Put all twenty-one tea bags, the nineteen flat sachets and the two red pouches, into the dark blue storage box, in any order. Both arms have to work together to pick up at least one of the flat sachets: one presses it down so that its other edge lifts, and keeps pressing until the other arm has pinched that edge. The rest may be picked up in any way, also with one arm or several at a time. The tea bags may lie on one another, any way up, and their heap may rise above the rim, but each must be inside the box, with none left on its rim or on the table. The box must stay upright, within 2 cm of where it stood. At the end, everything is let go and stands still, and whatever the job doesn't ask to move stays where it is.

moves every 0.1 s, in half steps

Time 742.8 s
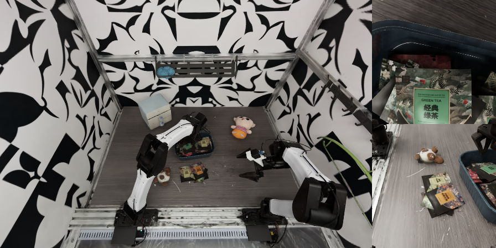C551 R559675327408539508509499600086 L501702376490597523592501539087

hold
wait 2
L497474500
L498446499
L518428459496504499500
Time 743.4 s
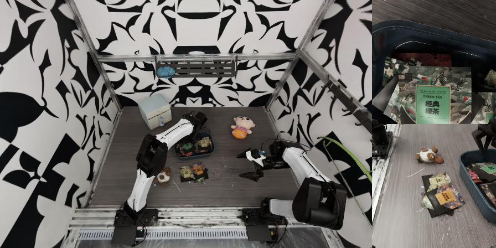C551 R559675327408539508509499600086 L501701376489597522592501539087

L536422420494508498500
L553448366487514498500
L565472337482516497500
L561494332480514497500
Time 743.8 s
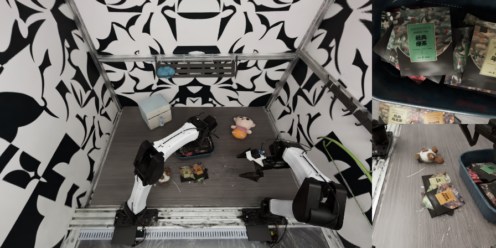C551 R559675327408539508509499600086 L510689358494597522596499530087

L556508338477512498500
L545512374480506497500
L533510400482502497500
L515506442487498498500
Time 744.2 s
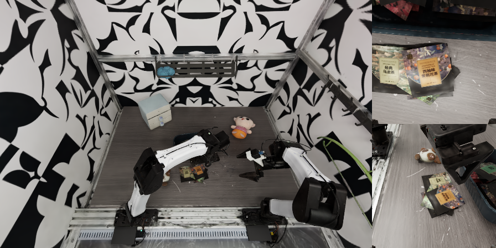C551 R559675327408539508509499600086 L519689338496598517598500522087

L504506468490496500500
L495506484492496501500
L495506486492496501500
L494506488492498501500
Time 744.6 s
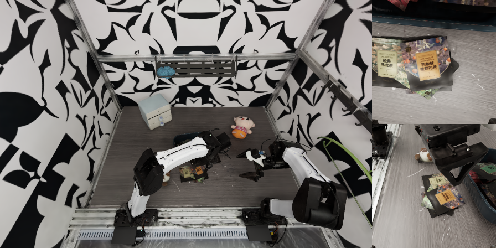C551 R559675327408539508509499600086 L519689337496599516597500523087

L494506488492498501500
L495506489492498501500
L496506492
L498504496
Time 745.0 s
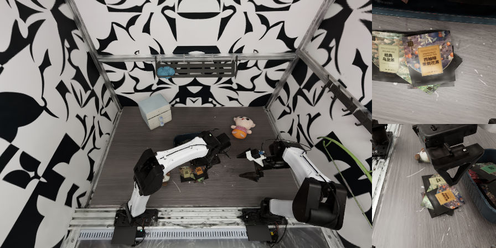C551 R559675327408539508509499600086 L519689335496599513597501524087

L498504499
L499504502
L500504503
L500504503
L500504503
L500504503
L500504503
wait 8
L495526524511492513500
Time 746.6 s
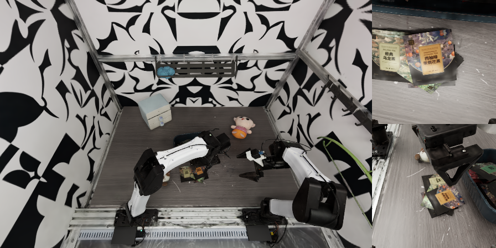C551 R559675327408539508509499600086 L519690335496599512597501524087

L489548546521482525500
L484570560529476531500
L484576565534476532500
L488566551530484520500
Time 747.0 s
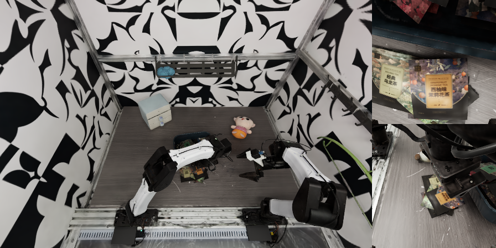C551 R559675327408539508509499600086 L516702341478596519593514534087

L488564533523490509500
L494548515516496502500
L501534508513500499500
L510520507510502497500
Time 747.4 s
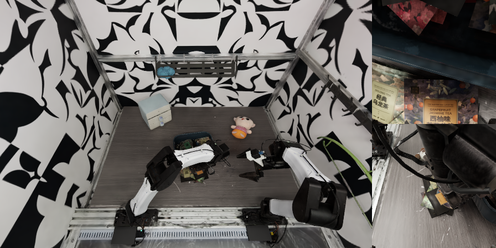C551 R559675327408539508509499600086 L514710343475594523591515538087

L509516504508502499500
L505510504507502500500
L502508501506502502500
L499504502505502504500
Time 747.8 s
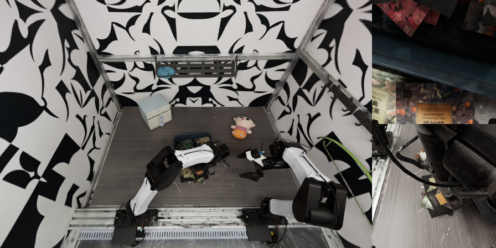C551 R559675327408539508509499600086 L515712344477594524591513538087

hold
hold
hold
hold
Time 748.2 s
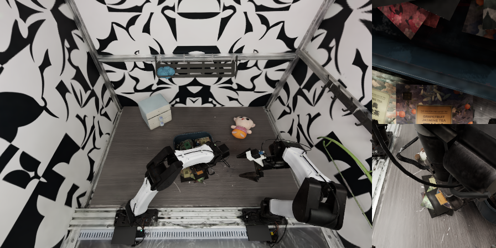C551 R559675327408539508509499600086 L515712344476594526591513538087

hold
L500502497
hold
hold
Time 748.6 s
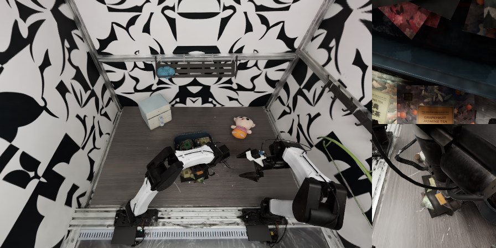C551 R559675327408539508509499600086 L515712344475593527592514538087

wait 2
L501506498
L502510497
L502516497
L501518498
L501518498
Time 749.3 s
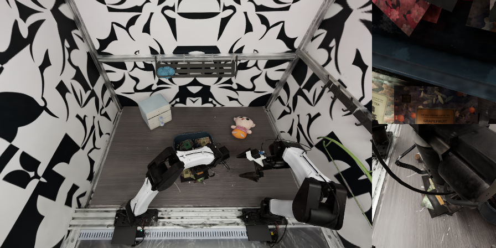C551 R559675327408539508509499600086 L515714343475593526592514538087

L502516501
L502514501
L502514501
L502514501
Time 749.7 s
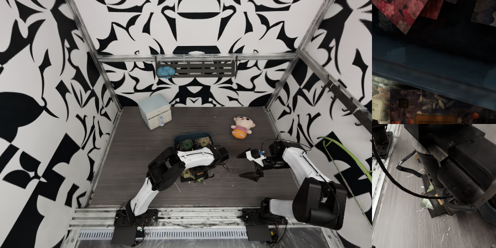C551 R559675327408539508509499600086 L514717343475593526592514538087

L502514501
L500514500
L497514498
L495514496
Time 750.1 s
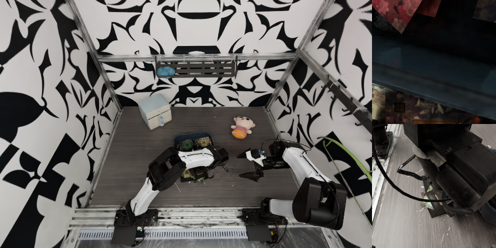C551 R559675327408539508509499600086 L514718343475593527592514538087

L492518494
L492516494
L492514494
L493514492494500501495
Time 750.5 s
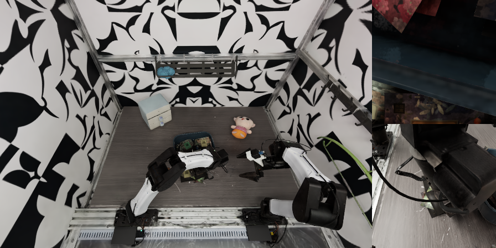C551 R559675327408539508509499600086 L514719343476592529592512538086

L493514492493500500495
L492514494493500500495
L489512492492500501495
L490512490493500502495
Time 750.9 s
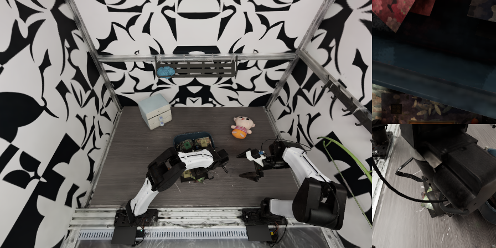C551 R559675327408539508509499600086 L515719344477593530592511538079

L488512489493500502495
L487512488492500504495
L485512489492500504495
L485512489492500504495
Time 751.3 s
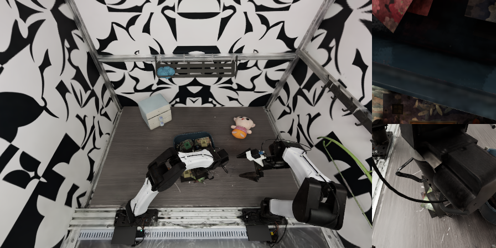C551 R559675327408539508509499600086 L515719344477593530592510538077

L484512491492500504509
L484512491492500504500
L484512491492500504500
L485512489492500504500
L485512489492500504500
L485512489492500504500
L485512489492500504500
L485512489492500504500
L494494481492500504500
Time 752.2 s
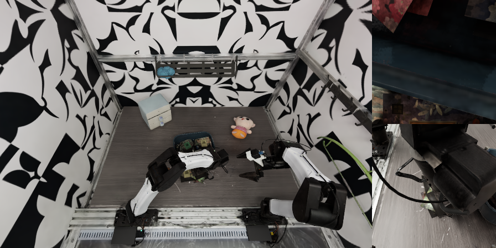C551 R559675327408539508509499600086 L515719344477593530592510538077

L506476472492500504500
L508448471492500504500
L518420476492500501500
L514392491494498498500
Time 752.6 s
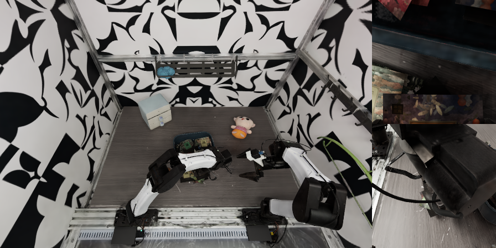C551 R559675327408539508509499600086 L518713341476592529592513537077

L503376500494496498500
L484354515494498498500
L469332529495498496500
L440358575496498492500
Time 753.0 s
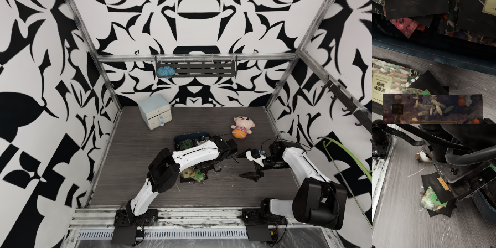C551 R559675327408539508509499600086 L520694346478593531592509538077

L411394616497500490500
L395440641497502490500
L403460650499506487500
L442488624503512482500
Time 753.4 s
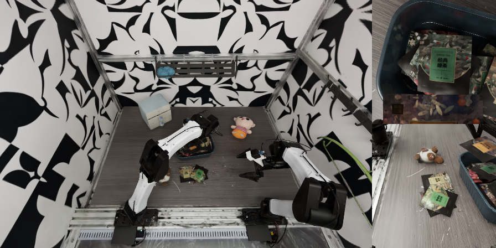C551 R559675327408539508509499600086 L502687368477593528589508545077

L472516599506516482500
L498554558503516485500
L514578528501514488500
L521568515501512488500
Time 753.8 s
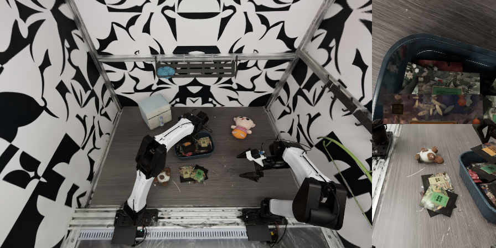C551 R559675327408539508509499600086 L497697376480594528591507542077

L523546519505508486500
L523520522506506485500
L520506517505506486500
L518498513503506490500
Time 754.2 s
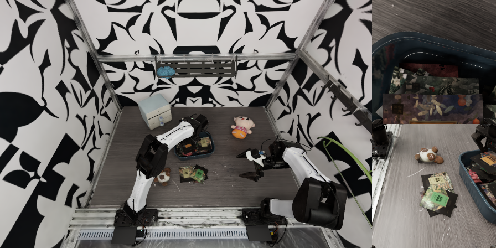C551 R559675327408539508509499600086 L498702377482594530591504541077

L513494509501504491500
L511494508500504493500
L510494507500504493500
L511494505500504493500
